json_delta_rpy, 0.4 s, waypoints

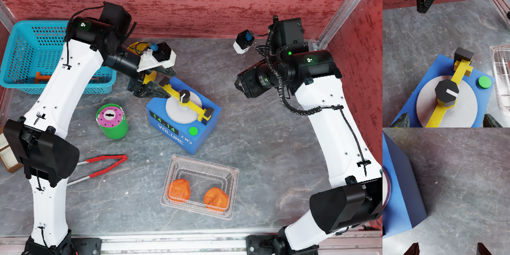R 413 -185 235, 42 28 -86, 56 -83 1, 43. L 393 20 244, -15 -83 -54, -98 18 0, 60. Camera 13 2 851, 39 -6 -92, -2 -100 6

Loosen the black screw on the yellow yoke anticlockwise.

{"right": {"position": {"x": -0.4, "y": -0.1, "z": -1.0}, "rotation": {"roll": 0.0, "pitch": 0.2, "yaw": 0.0}, "grip": 0.50}, "left": {"position": {"x": -0.5, "y": -11.2, "z": -0.5}, "rotation": {"roll": -2.3, "pitch": -0.3, "yaw": -1.7}, "grip": 0.68}}
